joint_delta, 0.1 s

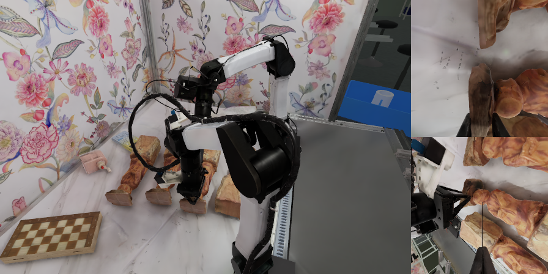R joints 36 99 84 -56 -35 27, 250 -2 176, -12 61 -78, 22 -75 -62, 2. L joints -35 93 62 -60 1 -42, 221 145 73, -1 -1 -100, 12 -99 1, 24. Camera 11 595 675, 28 -75 -59, -94 -34 -1

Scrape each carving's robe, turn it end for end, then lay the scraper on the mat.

R498499486507505508498 L500500500500500500476
